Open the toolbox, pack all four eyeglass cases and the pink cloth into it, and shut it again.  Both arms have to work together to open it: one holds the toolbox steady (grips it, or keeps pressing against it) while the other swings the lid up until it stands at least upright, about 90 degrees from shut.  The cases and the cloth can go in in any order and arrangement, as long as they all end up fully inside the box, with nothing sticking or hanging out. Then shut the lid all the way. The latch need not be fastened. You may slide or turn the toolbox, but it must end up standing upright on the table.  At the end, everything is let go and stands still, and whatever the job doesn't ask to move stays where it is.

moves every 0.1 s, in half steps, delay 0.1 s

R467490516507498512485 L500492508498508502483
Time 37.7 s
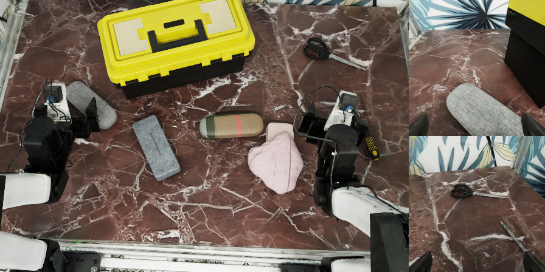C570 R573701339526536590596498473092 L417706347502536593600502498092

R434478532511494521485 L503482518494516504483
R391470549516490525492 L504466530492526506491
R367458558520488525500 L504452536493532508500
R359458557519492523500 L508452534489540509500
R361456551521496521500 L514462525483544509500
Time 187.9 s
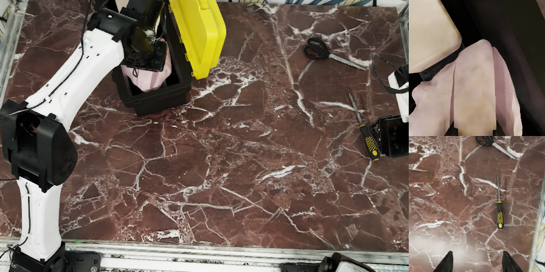C570 R582664312492587548598499518052 L465698368507595532598499480028

L502522498
L500514498
L498504500
hold
hold
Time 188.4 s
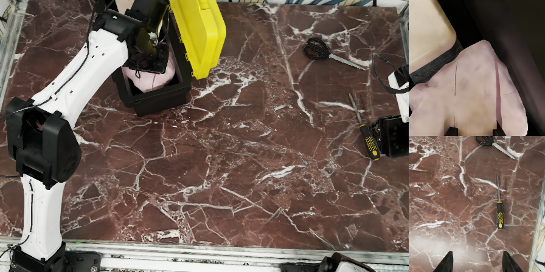C570 R582664312492587548598499518052 L465701367506595529598500480028

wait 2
L502498502
L506498504
L506502504
L504508502
L504510500
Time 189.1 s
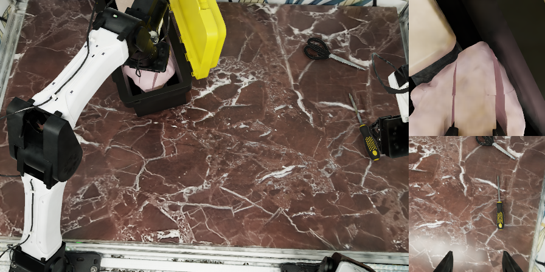C570 R582664312492587548598499518052 L466700368506595530598500480028

L502508500
L504508500500500500514
L504506500500500500506
L502506500
L502508500
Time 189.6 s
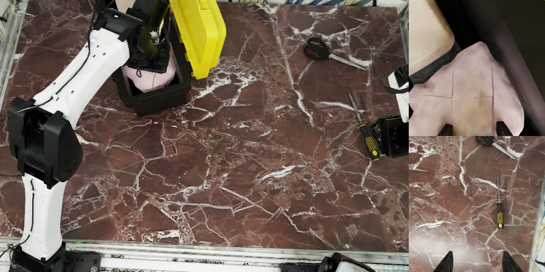C570 R582664312492587548598499518052 L466700368506595530598500479035

L500506500
L500506500
L500506500
L498508498498500500509
L498506498498500500509
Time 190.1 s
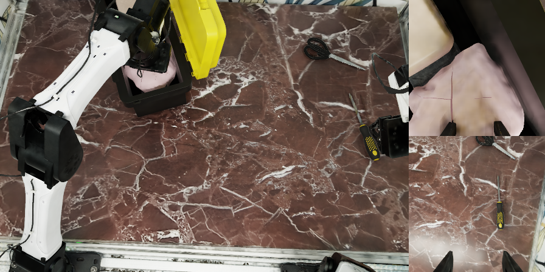C570 R582664312492587548598499518052 L466701368506595530598500479038

L498504498498500500505
hold
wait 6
L502498500
L506498500
L508498502
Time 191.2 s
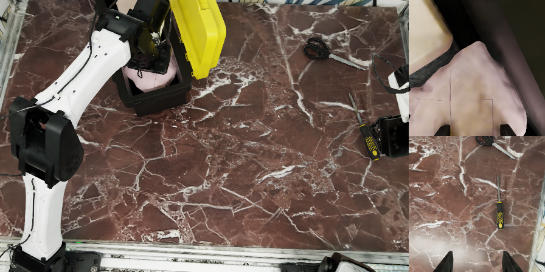C570 R582664312492587548598499518052 L466702368506596529598500479043

L510496503
L512496503
L512496503
L510496501
L508496500
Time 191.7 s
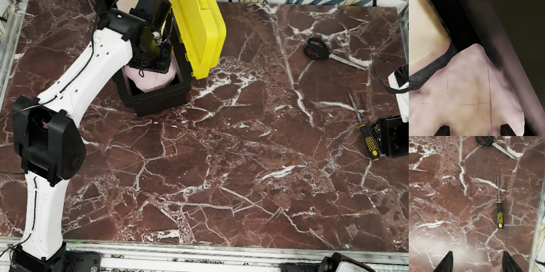C570 R582664312492587548598499518052 L467702368506596529598500480043

L506494500
L508494500
L506494500
L506496500
L502496502
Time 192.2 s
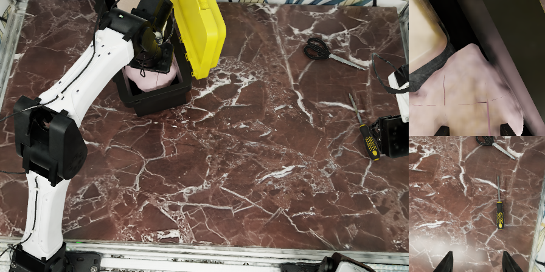C570 R582664312492587548598499518052 L468702368506596529598500479043

L500496502
L498498504
L498498502
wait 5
L498492500
L496484500
L494476498
L492470497
L492458495
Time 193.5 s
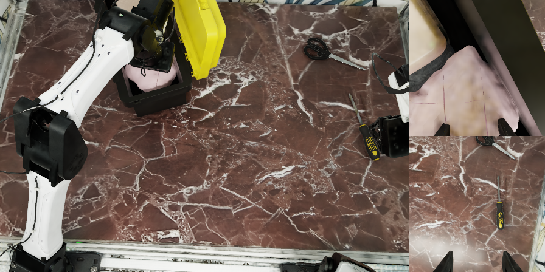C570 R582664312492587548598499518052 L468699368507595530598500479043

L490444493
L483428483
L472430470
L465442458494500502500
L463432460
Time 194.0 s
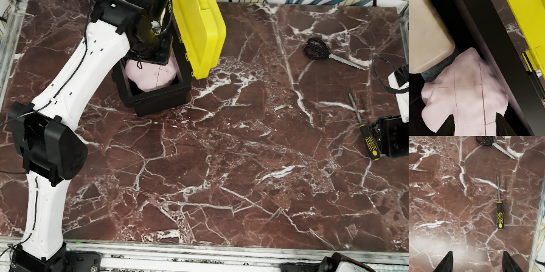C570 R582664312492587548598499518052 L467691366506596528598500479043

L470432474
L477442481
L483460489
L487470491
L490470493
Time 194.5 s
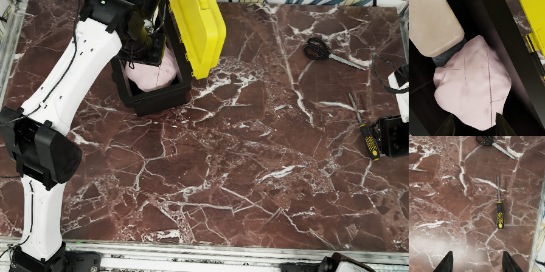C570 R582664312492587548598499518052 L465686364505596528598500480043

L490470495
L490472495
L494478496
L496488496
L500502498
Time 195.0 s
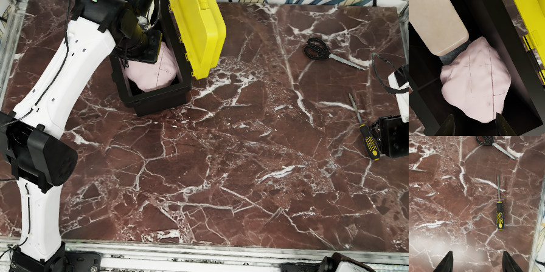C570 R582664312492587548598499518052 L463681363506595531598500480043

L502508498
L502510500
L502510500
L502510500
L500508500
L500508500
L502508500
L500508500
L500508500
L505488518507510490540
L510466535517520477540
L514436557532532460522
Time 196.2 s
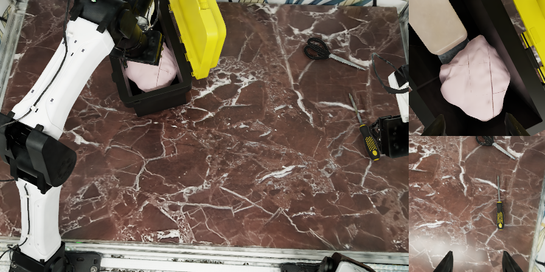C570 R582664312492587548598499518052 L463683364510595530597497476082

L516408571543540449500
L525382575555548443500
L535366576564552440500
L542366570569554442500
L544368563573554441500
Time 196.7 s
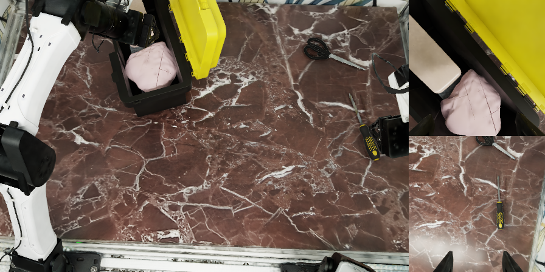C570 R582664312492587548598499518052 L463672376545578543586477454084

L544368559575554443500
L540364556579554445500
L539360550583554447500
L541366544585556449500
L544390533579554455500
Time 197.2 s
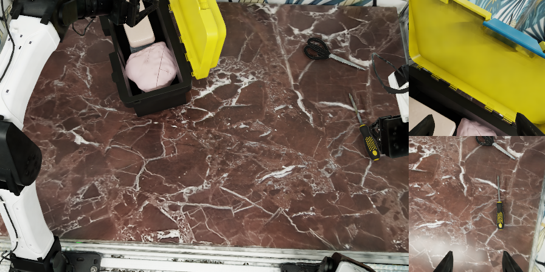C570 R582664312492587548598499518052 L467656387577541550561476425084

L546418527574552461500
L541456519558542472500
L535474512545534479500
L522476503531522486500
L514476499521514491500
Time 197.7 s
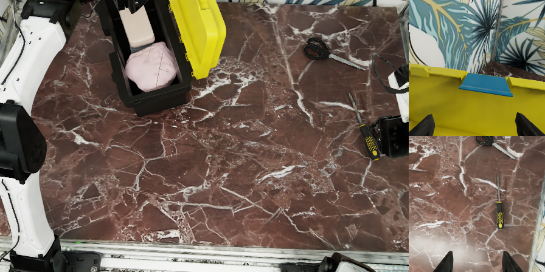C570 R582664312492587548598499518052 L473648392592511538539495408084

L510478497516510493500
L506486500510506495500
L506492500506504496500
L504496502
L504500502
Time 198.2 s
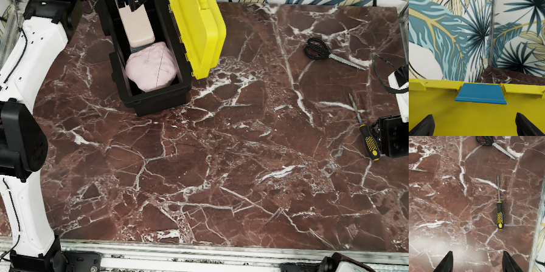C570 R582664312492587548598499518052 L474645391593508536537499407084

L504504502
L502508504
L502506502
hold
hold
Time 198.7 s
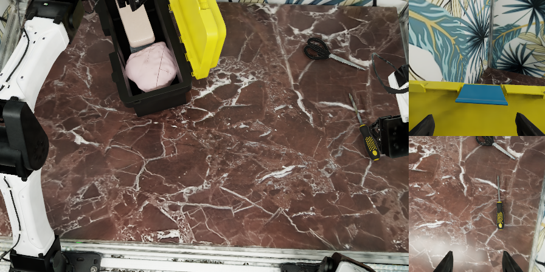C570 R582664312492587548598499518052 L474646392593507536536499407084

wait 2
L514498503500504502500
L529500508500506502500
L539500512500508502500
L547504511500510502500
L546504505498510502500
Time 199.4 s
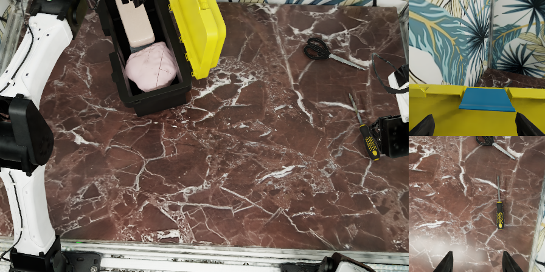C570 R582664312492587548598499518052 L477646394594507534534499406084

L540502504500508502500
L522502501500504502495
L510498499500502502495
L504496500500500502494
L502494500502500502494
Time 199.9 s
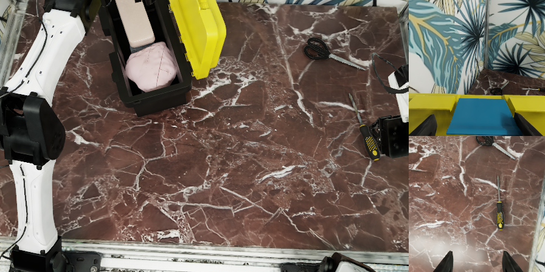C570 R582664312492587548598499518052 L482647395595507531531498405078

L502496500502500502494
L502496500502500502494
L502496500502500500495
hold
L498496502
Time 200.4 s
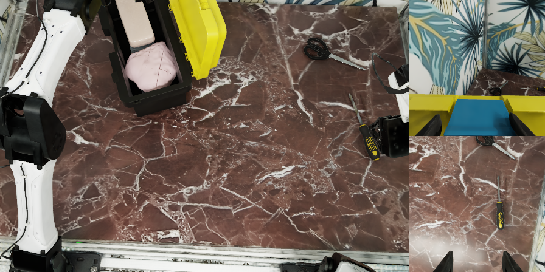C570 R582664312492587548598499518052 L483647394595508530530498405069

L498496504
L498496504
L498498502502498500495
L498498502502500500495
L498498502502500500494
L500498502502500500494
L500498502502500500494
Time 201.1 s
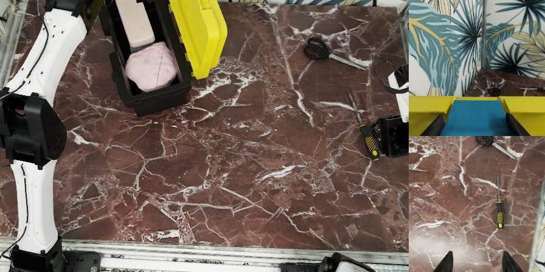C570 R582664312492587548598499518052 L484647393596507528528498404060

L496498504502498500494
L496498502502498500495
L496498502502498500495
L496498502502498500507
L496498502
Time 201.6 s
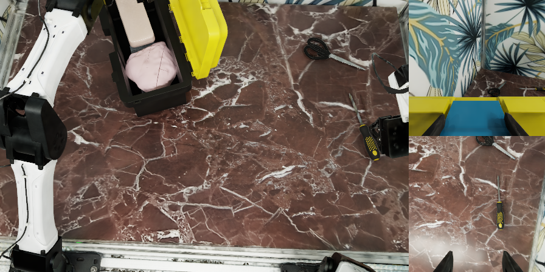C570 R582664312492587548598499518052 L484647394596507528528498404060

L498498502
hold
hold
L496498502
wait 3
L484494497500498502500
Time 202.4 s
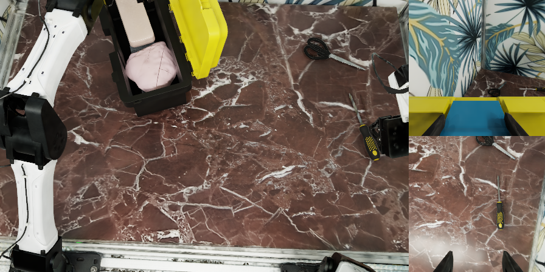C570 R582664312492587548598499518052 L484647394596507528529498404060

L467490492500500506500
L435486482499500510500
L402484470497500516500
L373490460493500518500
L361498453491500521500
